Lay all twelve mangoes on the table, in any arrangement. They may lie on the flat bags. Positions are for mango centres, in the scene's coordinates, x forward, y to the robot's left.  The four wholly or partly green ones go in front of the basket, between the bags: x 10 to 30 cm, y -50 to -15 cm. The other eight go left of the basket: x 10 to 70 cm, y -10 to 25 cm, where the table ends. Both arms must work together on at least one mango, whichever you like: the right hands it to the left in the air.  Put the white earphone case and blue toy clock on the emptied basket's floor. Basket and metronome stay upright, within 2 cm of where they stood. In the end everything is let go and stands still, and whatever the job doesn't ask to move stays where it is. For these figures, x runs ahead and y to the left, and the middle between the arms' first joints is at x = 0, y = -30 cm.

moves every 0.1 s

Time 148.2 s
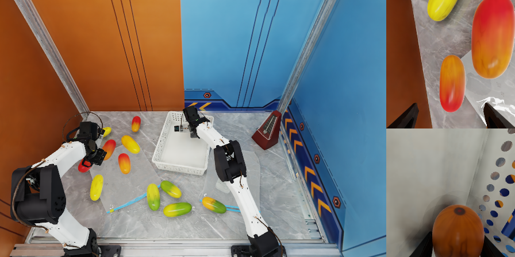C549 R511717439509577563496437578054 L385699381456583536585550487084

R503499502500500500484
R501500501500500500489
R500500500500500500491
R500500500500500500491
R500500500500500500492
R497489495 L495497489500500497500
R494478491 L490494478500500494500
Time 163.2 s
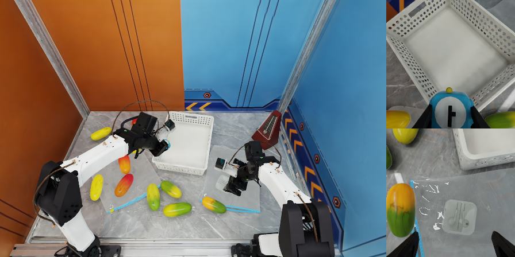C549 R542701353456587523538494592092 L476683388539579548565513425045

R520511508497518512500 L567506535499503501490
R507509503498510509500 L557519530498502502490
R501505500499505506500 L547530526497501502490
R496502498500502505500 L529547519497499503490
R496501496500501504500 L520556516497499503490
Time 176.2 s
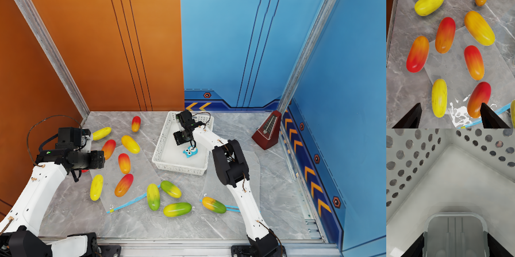C549 R490717422475583549590501544069 L405679361494586550599500511076

R502509506502501499522
R502510505502501499522
R502509504501501499515
R503508502
R502506500
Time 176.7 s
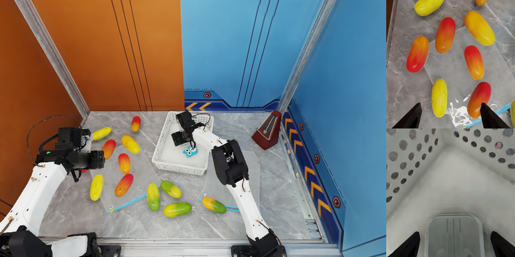C549 R490719423476583551590500544089 L405679361494586550599500511076

R502503500
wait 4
R500489497
R501478496
R503457493
R505434492
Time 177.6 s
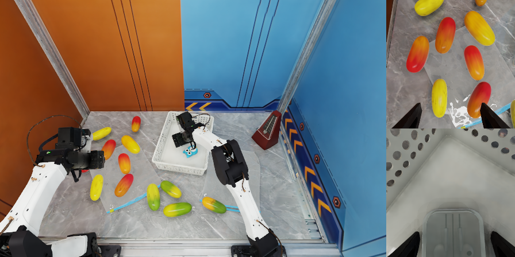C549 R491719421478585548590499543089 L405679361494586550599500511076

R514408483503501501500
R524387474504501502500
R538389461504502502500
R550406452503504501500
R563441444499505500500
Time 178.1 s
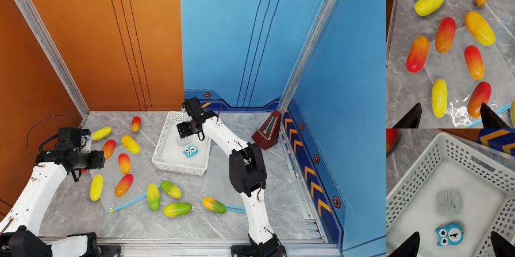C549 R502686410477583552591499541089 L405679361494586550599500511076

R566463441497506499500
R566476440497506499500
R563477440499506500500
R562476440500507500500
R562477440501508501500
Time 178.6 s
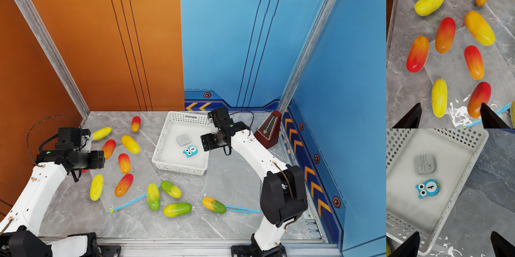C549 R529681386486586549595498530089 L405679361494586550599500511076

R562481440501510501500
R562487438500511501500
R558493439499512501500
R555496441499513501500
R543500450499511501500
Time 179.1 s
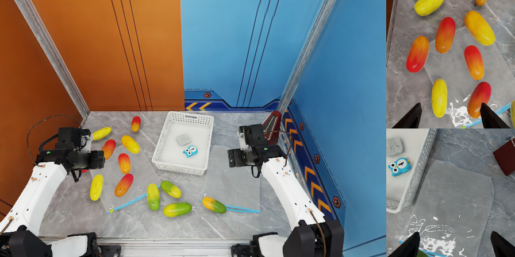C549 R555678365496586552599498511089 L405679361494586550599500511076

R534503459498510501500
R517502474498505501500
R506500484
R499497491
R499496492
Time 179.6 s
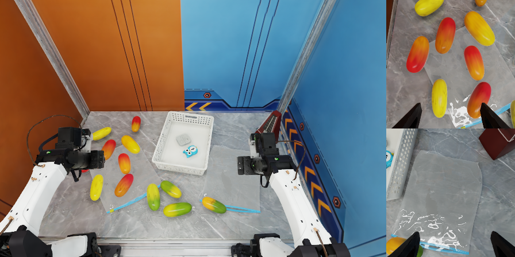C549 R561680358500587550600498503089 L405679361494586550599500511076

R499496493
R499496493
R499496494
R500497496
R500499498
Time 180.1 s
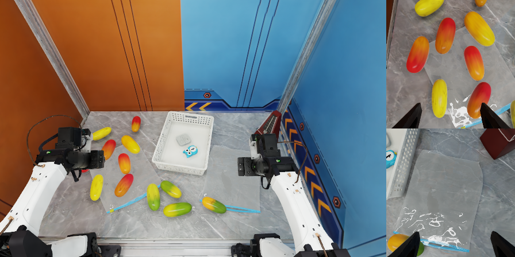C549 R561679356498586550600499504089 L405679362494586550599500511076

hold
hold
hold
hold
hold
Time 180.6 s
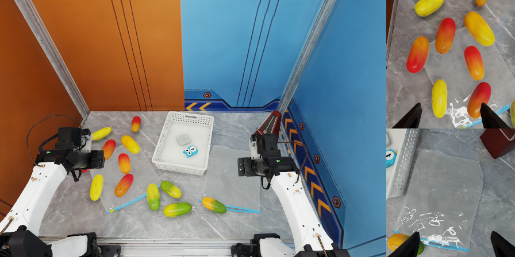C549 R561679356498587550600499504089 L405679362494586550599500511076

hold
hold
hold
hold
hold
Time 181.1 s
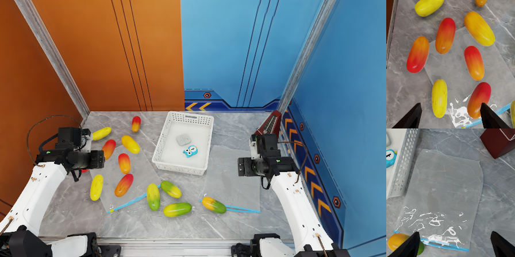C549 R561679356498587550600499504089 L405679362494586550599500511076

hold
hold
hold
hold
hold
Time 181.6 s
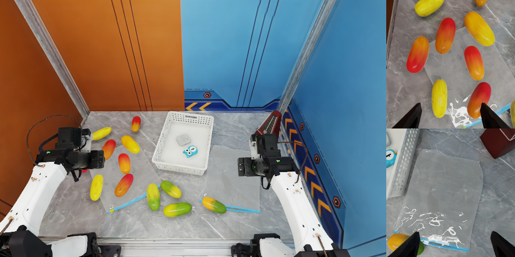C549 R561679356498587550600499504089 L405679362494586550599500511076

done
